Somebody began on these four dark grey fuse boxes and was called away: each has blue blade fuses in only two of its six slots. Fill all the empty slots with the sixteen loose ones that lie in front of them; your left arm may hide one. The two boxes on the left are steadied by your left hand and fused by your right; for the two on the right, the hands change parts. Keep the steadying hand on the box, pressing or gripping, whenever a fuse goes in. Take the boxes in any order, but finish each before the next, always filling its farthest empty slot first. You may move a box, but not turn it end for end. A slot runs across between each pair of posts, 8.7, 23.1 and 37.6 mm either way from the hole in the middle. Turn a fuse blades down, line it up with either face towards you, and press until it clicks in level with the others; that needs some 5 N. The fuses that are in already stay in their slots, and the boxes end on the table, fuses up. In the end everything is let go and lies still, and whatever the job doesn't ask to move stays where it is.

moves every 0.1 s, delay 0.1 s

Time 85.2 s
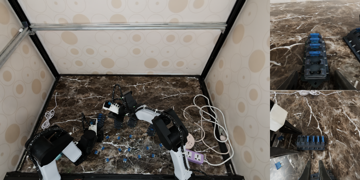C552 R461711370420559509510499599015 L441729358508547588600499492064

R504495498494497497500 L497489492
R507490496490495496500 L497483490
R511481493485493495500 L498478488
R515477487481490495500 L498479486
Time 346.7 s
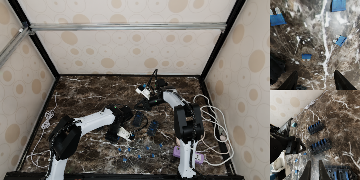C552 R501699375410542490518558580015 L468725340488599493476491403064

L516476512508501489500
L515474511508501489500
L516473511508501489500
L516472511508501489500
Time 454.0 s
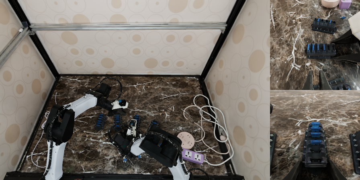C552 R499729354517549586598498482056 L483714373578562491487503401013

R500494503503501500500
R500494503503501500500
R500494503503501500500
R500492501503501500500
R499490499503501500500 L500501500499500500500
R499485494503501500500 L500499498496498500500
R499481490503502500500 L501496496494496499500
R497475486503501500500 L502494494491495498500
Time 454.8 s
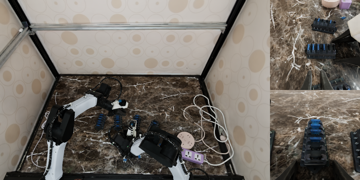C552 R499730353517550585598497482064 L483714373578562491488502401015

R496470484503501501500 L502490492489493497500
R493469482499500504500 L503483493489493496500
R490468480496500508500 L504477492488493495500
R483472472486498512500 L506471493489493493500
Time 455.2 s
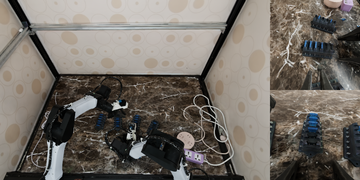C552 R499728346518553583598491484064 L482716371578562490495490401015

R479478463477496514500 L506469492489493492500
R478484453468495514500 L506471491488493492500
R478489446461495514500 L506472491488494493500
R479492441457497513500 L506472491488494493500
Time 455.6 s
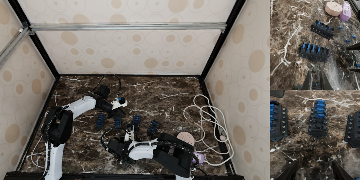C552 R494724335508573568600497491064 L482713369580559490504478403015

R479493438454498513500 L506472491487494493500
R479493438454500511500 L507472490487494493500
R479491439455501511500 L507471490487495493500
R482492450464502509500 L507472489488495493500
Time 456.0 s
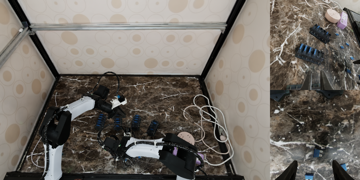C552 R489724319500596529600502493064 L483710367582556488511464407015

R487497460471503506500 L508472489488496493500
R492503475482503504500 L508472488487496493500
R493504488490503503500 L508472488488496493500
R492503497496502504500 L507473488489497493500
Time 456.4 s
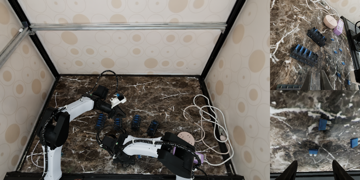C552 R487725307497600501600503491064 L483707365584552487517452414015

R493504501499502503500 L507474489490498493500
R494504503501502503500 L507476493494499494500
R495503504501502503500 L507479493497500494500
R495501504502502503500 L506481494499501495500
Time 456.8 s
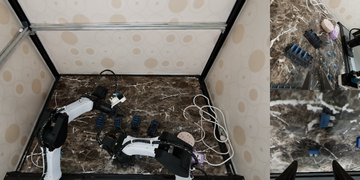C552 R486727306497600497600503491064 L484704364586549486520442421015

R494498505502502504500 L505482494501502495500
R494497505502502503500 L505481496502503495500
R494497505502502503500 L505482496502503495500
R494497505502502503500 L505484496502502495500
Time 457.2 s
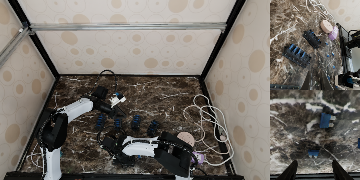C552 R486727306497600497599503490064 L484703363586548485520440422015

R495497505502501503500 L503488498502502497500
R496497504502501502500 L502493500
R497497503
R498497502
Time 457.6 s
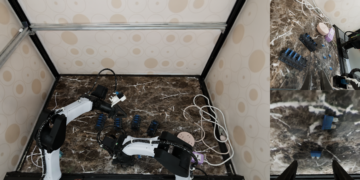C552 R485728306495600498599505489064 L485700362588545485517441421015

R499497502
R499497502
R499497502 L500502501
R499497501 L499503500
